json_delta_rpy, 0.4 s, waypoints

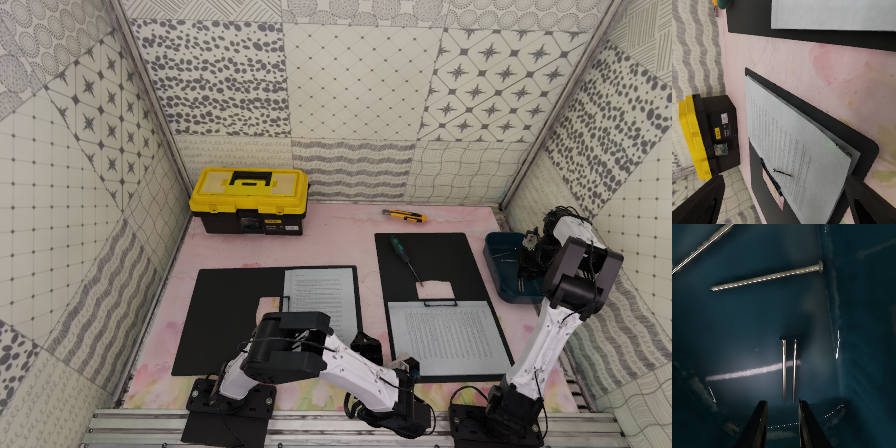R 408 -481 46, 2 0 -100, -17 -99 0, 24. L 111 8 84, 82 15 -55, -53 -14 -84, 88. Camera -208 67 902, 66 4 -75, 8 -100 3

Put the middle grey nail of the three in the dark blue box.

{"right": {"position": {"x": -6.7, "y": 22.3, "z": 99.6}, "rotation": {"roll": -0.4, "pitch": -1.0, "yaw": 2.0}}, "left": {"position": {"x": 0.0, "y": 0.0, "z": 0.1}, "rotation": {"roll": 0.0, "pitch": 0.1, "yaw": 0.0}}}
